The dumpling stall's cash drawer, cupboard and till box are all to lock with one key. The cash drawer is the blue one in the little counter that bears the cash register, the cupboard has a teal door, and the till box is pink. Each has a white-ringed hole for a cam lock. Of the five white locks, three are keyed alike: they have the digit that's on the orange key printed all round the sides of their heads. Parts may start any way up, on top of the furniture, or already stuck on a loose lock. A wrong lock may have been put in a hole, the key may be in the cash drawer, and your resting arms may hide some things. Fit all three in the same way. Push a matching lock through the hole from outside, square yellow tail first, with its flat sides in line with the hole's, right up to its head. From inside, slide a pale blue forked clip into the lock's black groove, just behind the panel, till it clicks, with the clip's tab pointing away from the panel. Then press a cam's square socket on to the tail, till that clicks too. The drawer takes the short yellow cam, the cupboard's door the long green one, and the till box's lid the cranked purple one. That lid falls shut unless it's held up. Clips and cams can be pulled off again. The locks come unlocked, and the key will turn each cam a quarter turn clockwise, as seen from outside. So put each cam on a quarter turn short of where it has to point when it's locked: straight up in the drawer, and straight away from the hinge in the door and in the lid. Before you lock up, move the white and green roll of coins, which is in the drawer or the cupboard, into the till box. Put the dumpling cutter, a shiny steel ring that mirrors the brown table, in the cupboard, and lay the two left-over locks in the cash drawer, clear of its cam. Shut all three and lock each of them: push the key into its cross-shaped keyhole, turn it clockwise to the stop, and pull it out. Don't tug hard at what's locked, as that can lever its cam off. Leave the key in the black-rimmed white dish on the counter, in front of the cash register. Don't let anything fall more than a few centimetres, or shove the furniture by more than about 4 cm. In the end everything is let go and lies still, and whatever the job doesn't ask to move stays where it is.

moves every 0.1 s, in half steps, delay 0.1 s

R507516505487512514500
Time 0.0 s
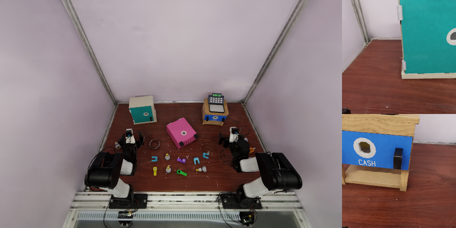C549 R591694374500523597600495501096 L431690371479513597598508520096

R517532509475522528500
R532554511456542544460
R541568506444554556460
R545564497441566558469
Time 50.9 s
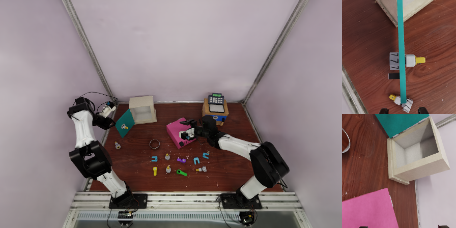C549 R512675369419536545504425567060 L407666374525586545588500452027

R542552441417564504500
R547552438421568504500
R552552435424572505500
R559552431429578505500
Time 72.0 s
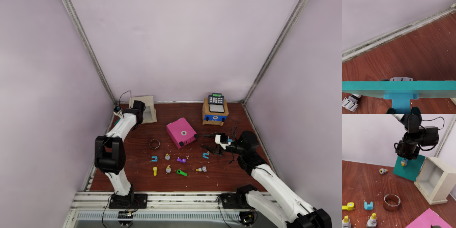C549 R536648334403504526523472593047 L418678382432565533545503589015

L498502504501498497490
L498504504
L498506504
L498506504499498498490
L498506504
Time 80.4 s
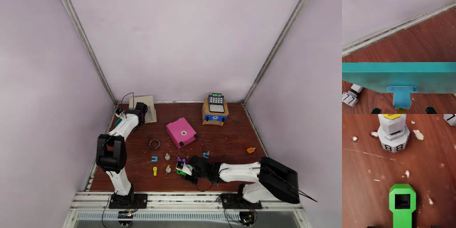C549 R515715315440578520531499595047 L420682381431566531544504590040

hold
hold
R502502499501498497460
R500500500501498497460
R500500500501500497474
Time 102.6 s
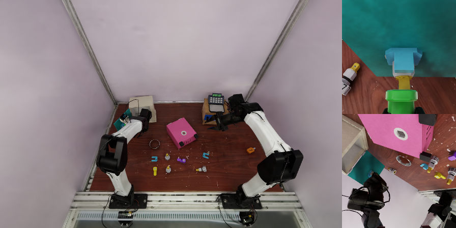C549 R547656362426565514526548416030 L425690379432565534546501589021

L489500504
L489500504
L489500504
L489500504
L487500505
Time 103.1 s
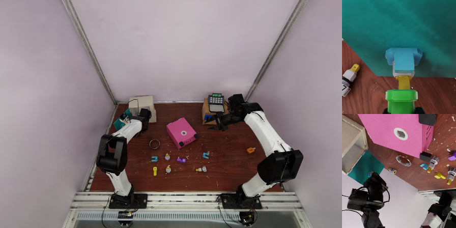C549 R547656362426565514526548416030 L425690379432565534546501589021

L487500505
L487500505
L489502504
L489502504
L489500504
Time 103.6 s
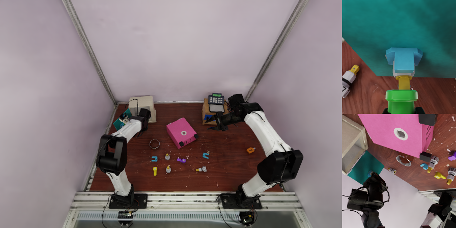C549 R547656362426565514526548416030 L424690379432565535546501589021

L488500503
L488500503
L489500504
L490500506
L501504502
L499506503495502503490
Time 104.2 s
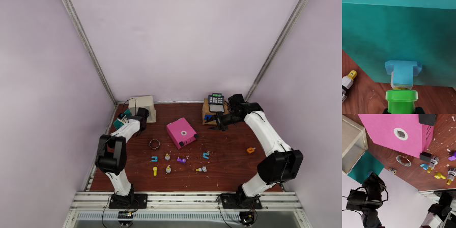C549 R547656362426565514526548416030 L422689381432564535544497590021

L497506502
L494508506
L493510508
L494512510
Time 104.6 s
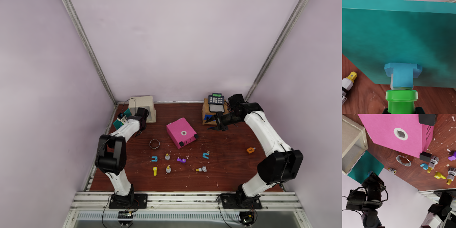C549 R547656362426565514526548416030 L421689381432564536544498590021

L494512510
L493510511
L491510512
L487510514
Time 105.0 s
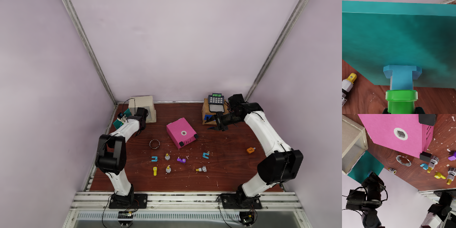C549 R547656362426565514526548416030 L421690381432564535546499589021

L485510514
L481510516
L483510515
L483510515
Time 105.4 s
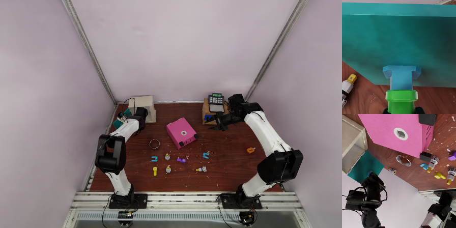C549 R547656362426565514526548416030 L420689382433565535547500589021

L485510514
L485510514
L485510514502496503490
L483510515502496503490
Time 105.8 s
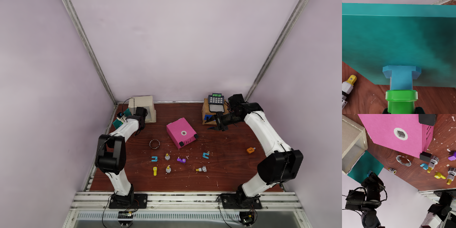C549 R547656362426565514526548416030 L420689382433565535547500588021

L483510515504496502490
L483510515504496502490
L485510514504496502490
L485510514502496503490
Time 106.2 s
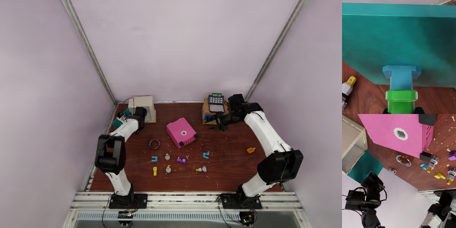C549 R547656362426565514526548416030 L420689382433565536547500588021

L483510515502496503490
L483510515502494503490
L483510515504494502490
L483510515504494502490
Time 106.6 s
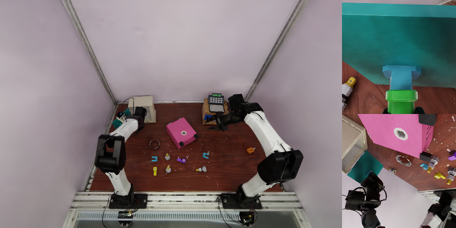C549 R547656362426565514526548416030 L419689382433565536547500588021

L484510512504496502490
L484510512504496502490
L484510512502496503490
L482510513502496503490
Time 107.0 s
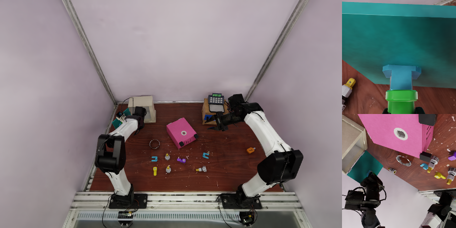C549 R547656362426565514526548416030 L419689383433565536547500588021

L480510514502494503490
L480510514505494504490
L480510514505494504490
L482510513502494503490
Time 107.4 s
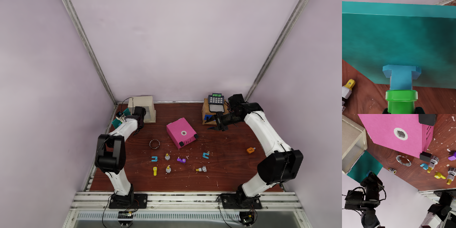C549 R547656362426565514526548416030 L418689383433565536547500588021

L482510513502494503490
L482510513502494503490
L482510513502496503490
L480510514502496503490
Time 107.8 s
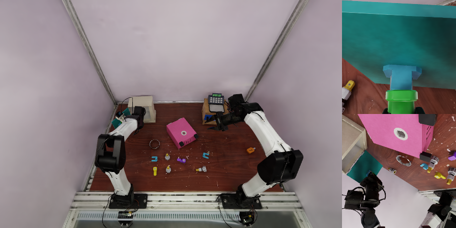C549 R547656362426565514526548416030 L418689383433565536547500588021

L480510514502496503490
L482510513504494502490
L482510513504494502490
L483510510504494502490
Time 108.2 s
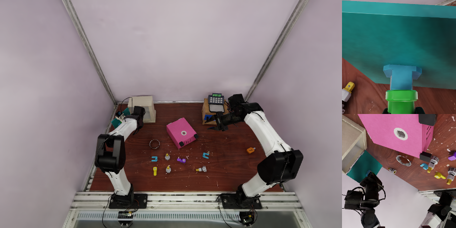C549 R547656362426565514526548416030 L417689384433565536547500588021

L482510513504494502490
L482510513504494502490
L481510511502494503490
L481510511502494503490
L481510511502494503490
L481510511503494505490
L481510511502494503490
L478510513502494503490
L478510513502494503490
L478510513503494505490
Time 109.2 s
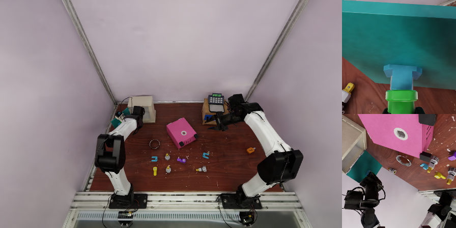C549 R547656362426565514526548416030 L417689384433565536547500588021

L479510512503494505490
L481510511503494505490
L481510511502494503490
L481510511502494503490
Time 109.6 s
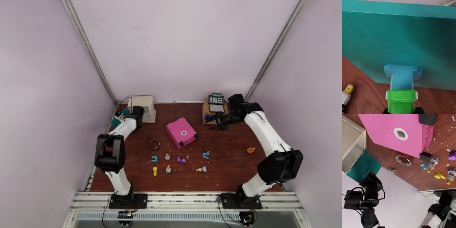C549 R547656362426565514526548416030 L416689384433565536548500588021

L481510511502494503490
L479510512502494503490
L479510512502494503490
L479510512504494502490
L479510512505494504490
L481510511503494505490
L481510511503494505490
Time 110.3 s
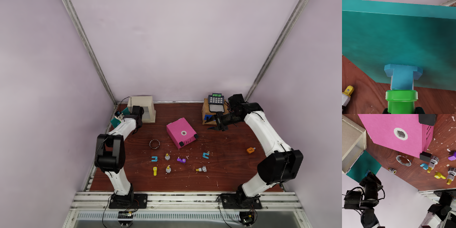C549 R547656362426565514526548416030 L416689384433565536548500588021

L479510512502494503490
L478510513502494503490
L478510513502494503490
L479510512505494504490
L479510512505494504490
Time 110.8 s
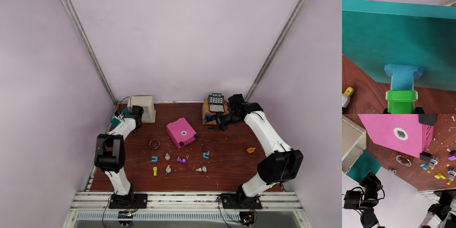C549 R547656362426565514526548416030 L415689385433565536548500588021

L478510513505494504490
L475510512505494504490
L476510514505492504490
L478510513505492504490
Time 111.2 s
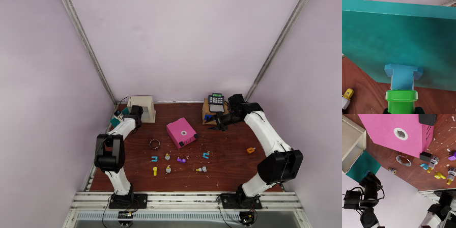C549 R547656362426565514526548416030 L415689385434565536548501587021

L479510512505492504490
L477510511505492504490
L477510511505492504490
L478510513505492504490
L477510511505492504490
L477510511505492504490
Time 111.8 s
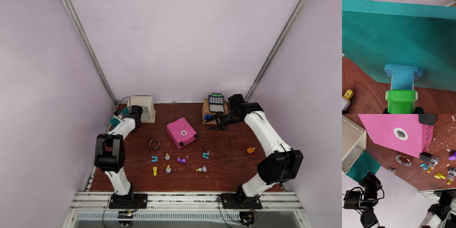C549 R547656362426565514526548416030 L415689385434565536549501587021

L477510511505492504490
L478510513505492504490
L479510512505492504490
L477510511505492504490
L477510511505492504490
L477510511505492504490
L477510511505492504490
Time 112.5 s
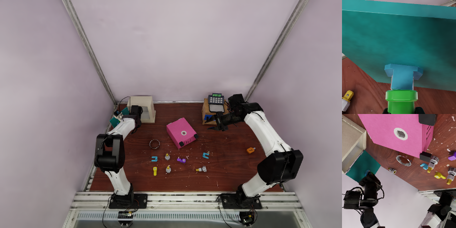C549 R547656362426565514526548416030 L414689385434565536549501587021

L477510511505492504490
L477510511505492504490
L477510511505490504490
L477510511505490504490
L477510511505490504490
L477510511505492504490
L477510511505492504490
L477510511505492504490
L477510511506490503490
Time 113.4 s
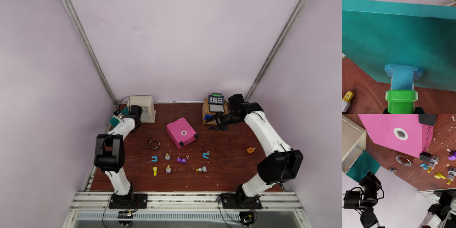C549 R547656362426565514526548416030 L414689385434565536549501587021

L477510511506490503490
L477510511506490503490
L475510512506490503490
L475510512506490503490
L475510512505490504490
L475510512505490504490
L475510512505490504490
L477510511505490504490
L477510511506490503490
L477510511505490504490
L477510511505490504490
L477510511506490503490
L475510512506490503490
L475510512506490503490
L475510512506490503490
L475510512505490504490
L475510512506492503490
L475510512506490503490
L475510512506490503490
L477510511506490503490
L477510511506490503490
L477510511506490503490
L477510511506490503490
L477510511506490503490
L475510512506490503490
L475510512506490503490
L475510512506490503490
L475510512506490503490
L475510512506490503490
L475510512506490503490
L475510512506490503490
L500500500500500500490
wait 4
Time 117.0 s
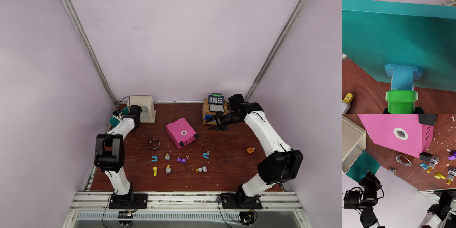C549 R547656362426565514526548416030 L414689386434565536549502587021

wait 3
L504502495500496500490
L510502489499494503490
L515502486499494503490
L522502482498494504490
L526502480496494505490
L528502477494494506490
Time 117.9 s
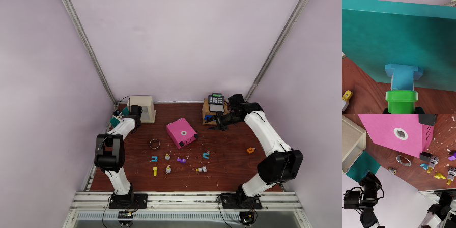C549 R547656362426565514526548416030 L415689385433565536547499588021

L527504475492496507490
L529504474492496507490
L529504474491496508490
L531504473491496508490
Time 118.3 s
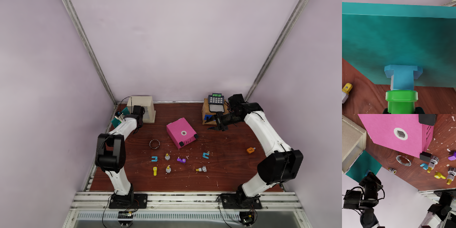C549 R547656362426565514526548416030 L418689384433565536545498589021

L530504476489498509490
L527504475488498512490
L521504476486500513490
L512502477487500514490
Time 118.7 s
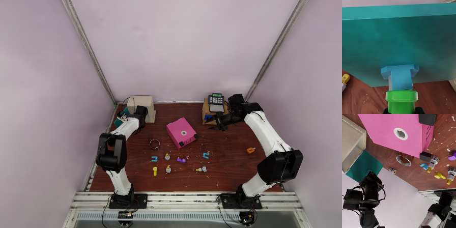C549 R547656362426565514526548416030 L421689384433565536544496590021

L506500478487500514490
L501498478487500514490
L500494479488498516490
L500496479488498516490
L500496479488498516490
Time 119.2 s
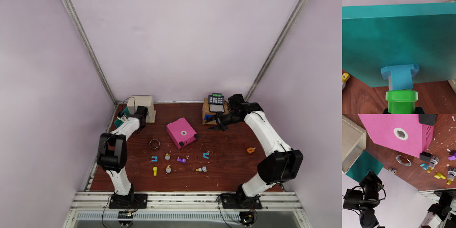C549 R547656362426565514526548416030 L421689384433565536543495590021

L503498477486500515490
L506500478485502514490
L509502476485502514490
L512504477484504512490
L511504475484504512490
L509504476484504512490
L511504475484504512490
L511504475484504512490
L509504476484504512490
L508504477484502512490
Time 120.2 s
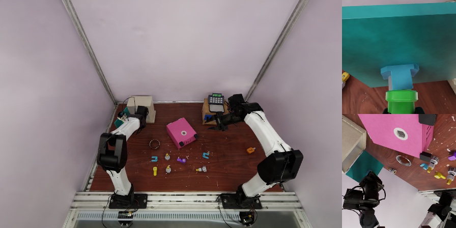C549 R547656362426565514526548416030 L422689384432565535543496590021

L506504478485502511490
L504502479486502508490
L504502479486502508490
L504502479486502508490
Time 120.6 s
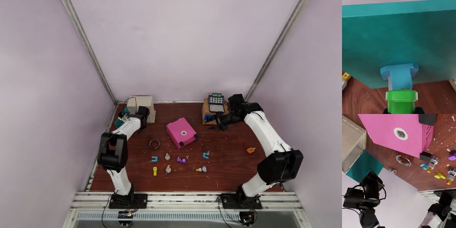C549 R547656362426565514526548416030 L422689384431564535543497590021

L509502476486502508490
L513502471485502506490
L519504468485502506490
L523504468485502506490
L525504467485502506490
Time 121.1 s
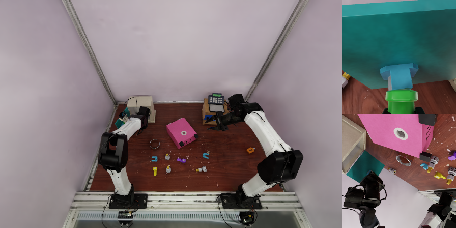C549 R547656362426565514526548416030 L423690382431563534542497591021

L526504469485504506490
L522502474487504505490
L523502475486506504490
L526504473486506504490
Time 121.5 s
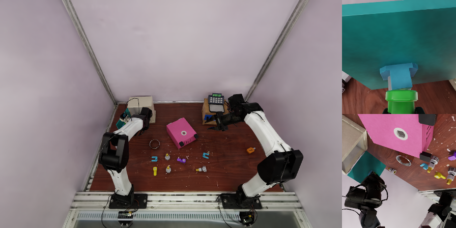C549 R547656362426565514526548416030 L425690381430563533541497591021

L524504474486506504490
L528504477486508504490
L531504477486510504490
L528504481486510504490
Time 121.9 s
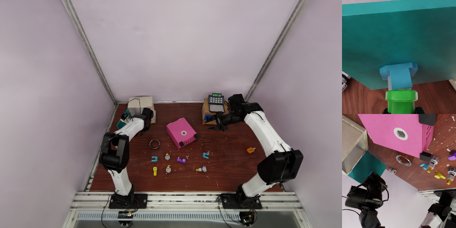C549 R547656362426565514526548416030 L426690380429563533540498592021

L527504482486510504490
L524502486488510503490
L522504487488510503490
L521502488489510502490
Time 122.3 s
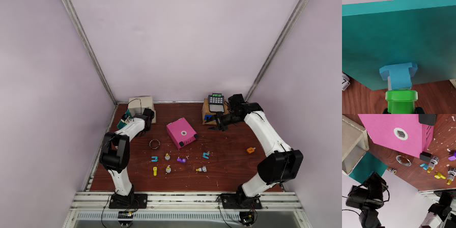C549 R547656362426565514526548416030 L427690379429562532540499592021

L521504488489510502490
L521502488488510503490
L521504488488510503490
L521504488489510502490
L521502488489510502490
L521502488489510502490
L510516489487510498490
L498528489485510495490
L492528491485510495490
L489526493486510492490
L493526495488510488490
L491524496492508486490
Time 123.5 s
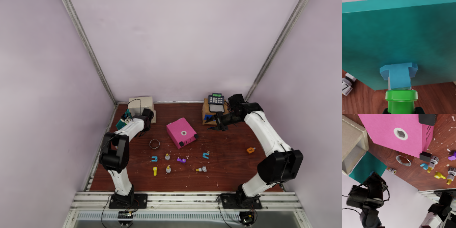C549 R547656362426565514526548416030 L425690379428562532543503590021

L488524495496506486490
L489522497496504486490
L486522496496504486490
L486522496496502486490
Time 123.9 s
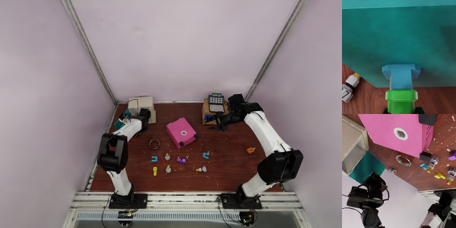C549 R547656362426565514526548416030 L422690379429562532543503590021

L492522493496502486490
L506510494498504489490
L514498496500502493490
L514500496499502494490
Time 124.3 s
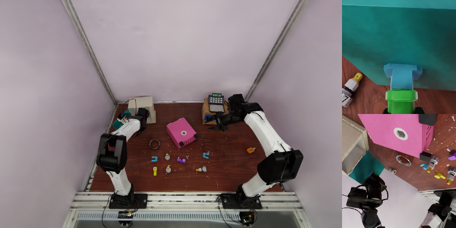C549 R547656362426565514526548416030 L420690380429563532543502590021

L511500496499502494490
L507500496499502494490
L507502496500502493490
L507502496500502493490
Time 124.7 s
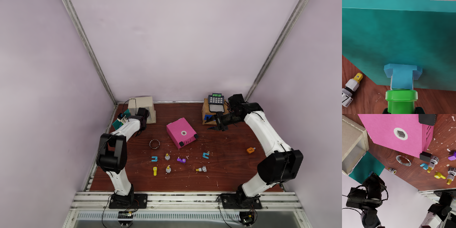C549 R547656362426565514526548416030 L420690380429563532542502591021

L507502496499502494490
L507502496499502494490
L507504496499502494490
L508504498
L505506497
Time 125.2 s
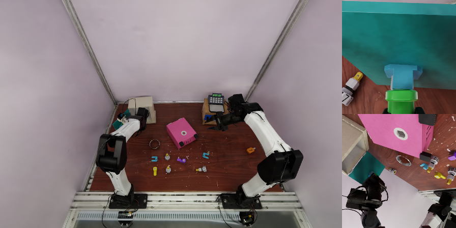C549 R547656362426565514526548416030 L421689379430564532543501590021

L503506498
L502504499
L502506499
L502504499
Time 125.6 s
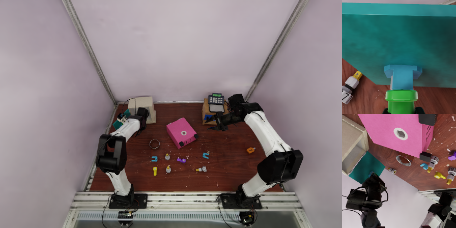C549 R547656362426565514526548416030 L421689379431565533543500590021

L502504499
L502504499
L500504500
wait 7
L500502500500500500533
L500502500500500500533
L500502500500500500527
hold
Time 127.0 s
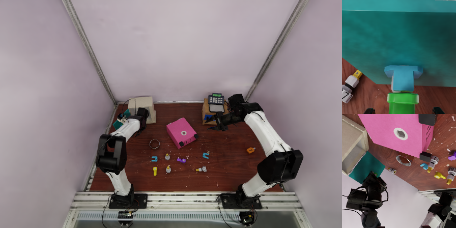C549 R547656362426565514526548416030 L421690379431565532543501590053

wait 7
L504508491494502497500
L508514482489502493500
L520516486483518487500
L529514490477534481500
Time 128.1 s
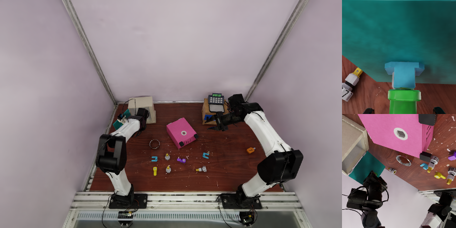C549 R547656362426565514526548416030 L422691378434568532545502589053

L540514493473558474500
L546510496472576468500
L549510497474588467540
L547512498479594468540
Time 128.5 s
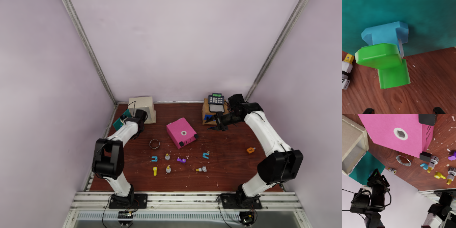C549 R547656362426565514526548416030 L428694375455581537570506572072

L554516494486598469522
L560516493494602469500
L565512492503604470500
L566506494512606470500
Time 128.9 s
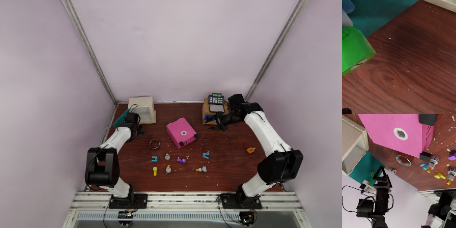C549 R547656362426565514526548416030 L434699371487590542594498535094

L568500493524606470500
L569496492534604471500
L570490489544602472500
L569484488552600474500
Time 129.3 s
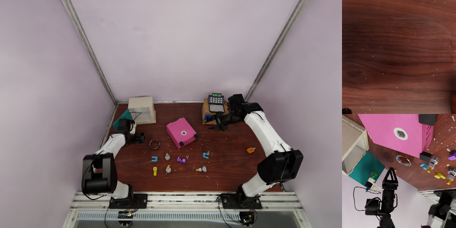C549 R547656362426565514526548416030 L441704365521587545598482490094

L565484485561596474500
L562486480565592472500
L558478476574588473500
L554468473583582475500
